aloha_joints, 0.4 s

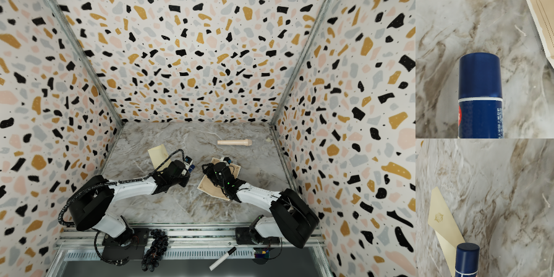R joints 39 77 30 16 3 76, 294 -71 110, 69 50 -53, -24 -53 -82, 61. L joints -46 90 43 -1 -9 -9, 292 40 68, 57 -38 -73, -56 -83 -1, 24. Camera -126 -61 883, 64 -2 -77, -1 -100 1
[-0.809, 1.566, 0.751, -0.011, -0.155, -0.149, 0.26, 0.683, 1.345, 0.516, 0.273, 0.053, 1.320, 0.65]

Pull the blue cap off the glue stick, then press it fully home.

[-0.751, 1.466, 0.759, -0.101, -0.031, -0.012, 0.14, 0.730, 1.387, 0.551, 0.347, 0.003, 1.479, 0.59]
